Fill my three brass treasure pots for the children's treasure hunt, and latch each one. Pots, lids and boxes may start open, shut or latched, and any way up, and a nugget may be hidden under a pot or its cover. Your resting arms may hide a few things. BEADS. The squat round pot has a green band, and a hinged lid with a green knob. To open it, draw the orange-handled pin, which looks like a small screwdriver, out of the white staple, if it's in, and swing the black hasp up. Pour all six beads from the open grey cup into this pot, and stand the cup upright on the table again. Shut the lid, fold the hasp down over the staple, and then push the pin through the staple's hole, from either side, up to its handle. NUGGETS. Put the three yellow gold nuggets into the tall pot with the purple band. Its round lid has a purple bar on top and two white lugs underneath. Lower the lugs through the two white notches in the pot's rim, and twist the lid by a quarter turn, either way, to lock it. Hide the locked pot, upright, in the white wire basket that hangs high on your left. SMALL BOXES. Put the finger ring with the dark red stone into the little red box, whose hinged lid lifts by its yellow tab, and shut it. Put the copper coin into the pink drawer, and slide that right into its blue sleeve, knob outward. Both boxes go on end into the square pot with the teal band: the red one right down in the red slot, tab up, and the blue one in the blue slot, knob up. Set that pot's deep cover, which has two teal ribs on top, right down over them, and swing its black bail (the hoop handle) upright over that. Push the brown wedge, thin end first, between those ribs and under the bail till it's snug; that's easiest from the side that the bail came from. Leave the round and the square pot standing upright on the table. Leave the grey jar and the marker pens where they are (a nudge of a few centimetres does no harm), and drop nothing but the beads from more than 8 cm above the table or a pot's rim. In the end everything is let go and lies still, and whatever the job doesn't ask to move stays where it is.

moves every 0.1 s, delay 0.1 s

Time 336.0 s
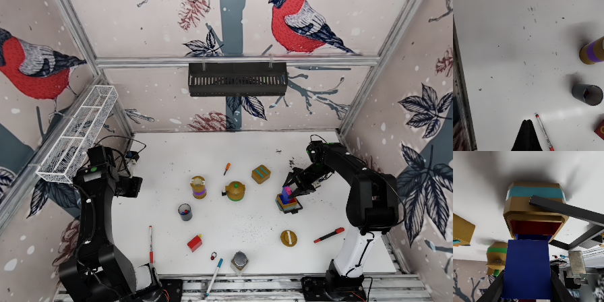C549 R561694363442580484529502404041 L421671354507591541599500485000

R493496495496501504490
R495498497497500503490
R497499499
hold
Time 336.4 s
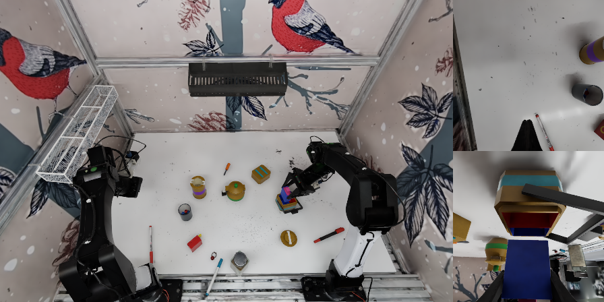C549 R559693362439577482528500404041 L421671354507591541599500485000

hold
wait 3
R499505499
R499511498501500501490
R500511498
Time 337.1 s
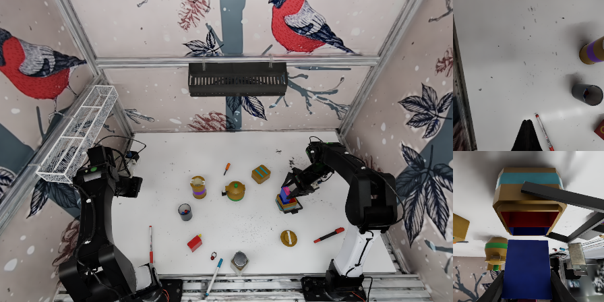C549 R559693362438577481528499404041 L421671354507591541599500485000

R500510498
R500506499
R501505499
R501505498
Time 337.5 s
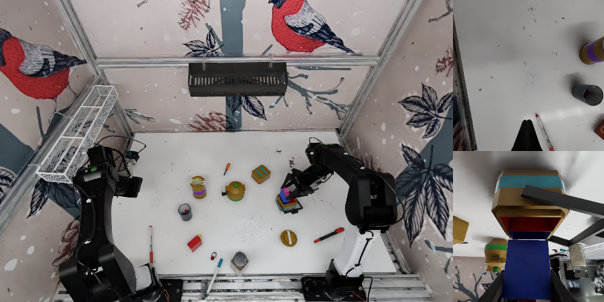C549 R559694362438576482528500404041 L421671354507591541599500485000

R501505498
R501504498
hold
hold
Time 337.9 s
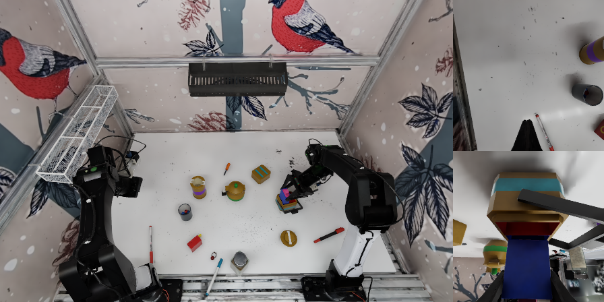C549 R559695361438576481528499404041 L421671354507591541599500485000

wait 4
R500499500
R501500500
hold
hold
